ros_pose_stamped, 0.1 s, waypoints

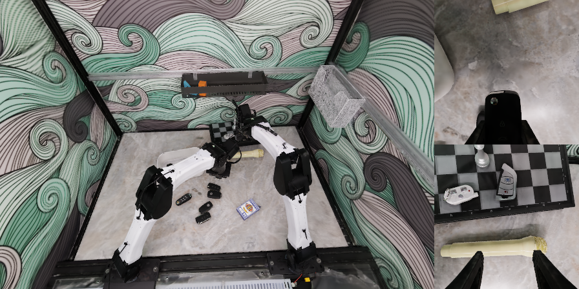R 543 -183 156, 57 -11 -81, -1 -99 13, 50. L 367 -39 88, 30 -4 -95, -24 -97 -4, 33. Camera -108 -21 856, 65 -1 -76, -4 -100 -2
right_pose: {position: {x: 0.5433, y: -0.1832, z: 0.1557}, orientation: {x: 0.952, y: 0.014, z: 0.299, w: 0.064}}
right_gripper: {position: 0.0500}
left_pose: {position: {x: 0.3670, y: -0.0394, z: 0.0877}, orientation: {x: 0.980, y: -0.125, z: 0.153, w: 0.001}}
left_gripper: {position: 0.0329}

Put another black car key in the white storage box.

right_pose: {position: {x: 0.5037, y: -0.1716, z: 0.1657}, orientation: {x: 0.951, y: 0.086, z: 0.288, w: 0.077}}
right_gripper: {position: 0.0506}
left_pose: {position: {x: 0.3886, y: -0.0003, z: 0.1277}, orientation: {x: 0.983, y: -0.071, z: 0.170, w: 0.006}}
left_gripper: {position: 0.0218}
